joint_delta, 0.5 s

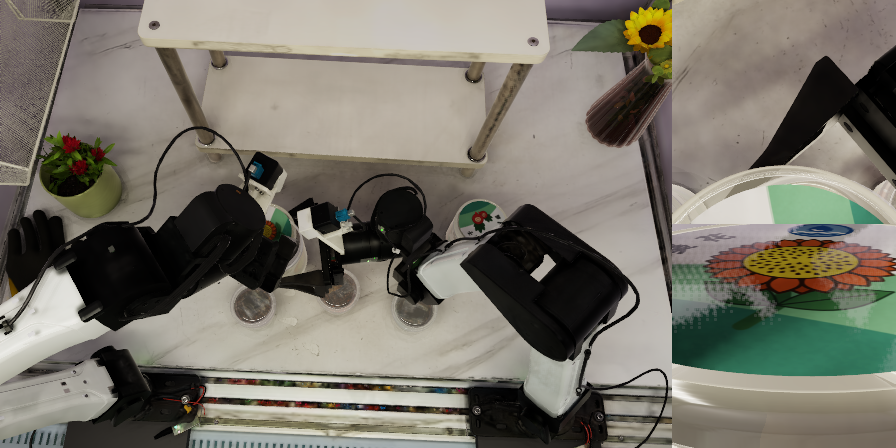R joints 45 112 38 72 -55 0, 196 87 141, -17 99 -3, 99 16 -3, 83. L joints -53 62 59 -51 -14 -19, 202 98 211, 53 -32 -78, -50 -87 2, 82. Camera -41 -5 868, 36 1 -93, 4 -100 0

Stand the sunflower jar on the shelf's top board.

R500497505510515507459 L488519534491481500460
